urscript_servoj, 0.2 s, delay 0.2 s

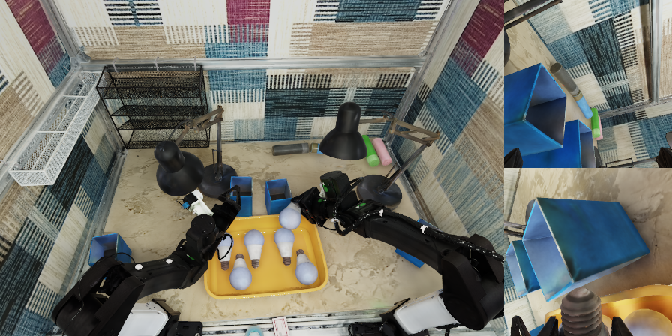R joints 32 82 51 -10 -11 72, 332 -70 137, 52 54 -66, -36 -56 -74, 37. L joints -34 71 17 50 -15 -71, 326 135 179, 94 -33 -8, -4 -35 93, 92. Camera -163 71 886, 65 0 -76, 1 -100 0
servoj([0.5566, 1.4261, 0.8971, -0.1832, -0.1912, 1.2528]) # right
rq_move(153) # right
servoj([-0.5979, 1.2473, 0.3028, 0.8788, -0.2639, -1.2348]) # left
rq_move(0) # left

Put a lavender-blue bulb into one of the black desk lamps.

servoj([0.4537, 1.2814, 0.7496, 0.1461, -0.2547, 1.3542]) # right
rq_move(215) # right
servoj([-0.7767, 1.3155, 0.3817, 0.8817, -0.3273, -1.4566]) # left
